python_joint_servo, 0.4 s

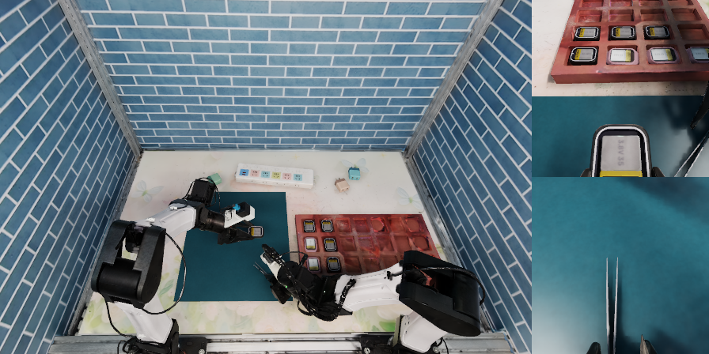R joints 66 95 34 19 16 14, 199 28 34, 54 53 -66, 71 -71 1, 25. L joints -12 99 56 -26 57 65, 304 96 106, 1 -86 -51, -100 -1 0, 36. Camera -121 65 881, 64 -2 -77, -1 -100 2
right.servo_j([1.159, 1.661, 0.589, 0.325, 0.285, 0.239])
right.gripper.move(0.025)
left.servo_j([-0.209, 1.726, 0.981, -0.448, 1.001, 1.134])
left.gripper.move(0.036)

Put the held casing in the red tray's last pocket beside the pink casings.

right.servo_j([0.911, 1.526, 0.599, 0.313, -0.114, -0.063])
right.gripper.move(0.037)
left.gripper.move(0.029)
